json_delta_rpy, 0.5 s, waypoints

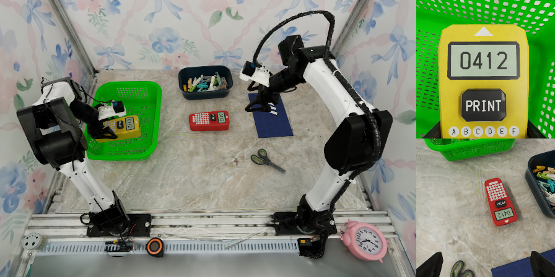R 353 -127 246, 12 65 -75, 98 -19 -1, 88. L 335 371 99, 12 -43 -89, -97 -25 0, 71. Camera -182 29 842, 53 -2 -84, -1 -100 1

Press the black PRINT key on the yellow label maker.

{"right": {"position": {"x": 0.1, "y": 0.0, "z": -0.3}, "rotation": {"roll": 0.0, "pitch": 0.1, "yaw": 0.0}}, "left": {"position": {"x": -6.8, "y": -102.8, "z": 72.8}, "rotation": {"roll": -2.6, "pitch": 0.3, "yaw": -6.2}, "grip": 0.72}}
